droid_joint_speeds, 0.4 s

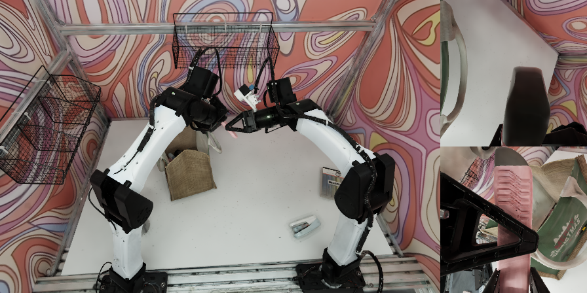R joints 21 107 102 -39 -57 8, 391 -11 299, 8 92 -38, 65 -33 -68, 28. L joints -33 113 128 -63 5 -64, 419 16 304, 50 -43 -75, 31 -72 62, 20. Camera -110 46 827, 62 -3 -78, -5 -100 0

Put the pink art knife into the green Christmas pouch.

[0.00, 0.00, 0.01, -0.01, 0.00, 0.00, 0.81, 0.00, 0.00, 0.01, 0.00, -0.01, 0.01, 1.00]
